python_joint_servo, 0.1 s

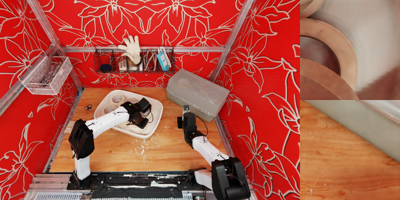R joints 10 69 30 7 14 1, 356 -280 126, 85 -9 -51, -4 -99 11, 51. L joints -45 111 95 -57 -4 -10, 311 1 117, 25 -15 -96, -57 -82 -2, 24. Camera -133 -54 880, 65 0 -76, 0 -100 0
right.servo_j([0.180, 1.209, 0.524, 0.128, 0.242, 0.013])
right.gripper.move(0.051)
left.servo_j([-0.786, 1.942, 1.652, -0.993, -0.065, -0.175])
left.gripper.move(0.024)

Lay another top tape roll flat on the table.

right.servo_j([0.446, 1.302, 0.783, -0.270, 0.439, 0.227])
right.gripper.move(0.050)
left.servo_j([-0.879, 1.609, 1.398, -0.986, -0.121, -0.308])
left.gripper.move(0.011)
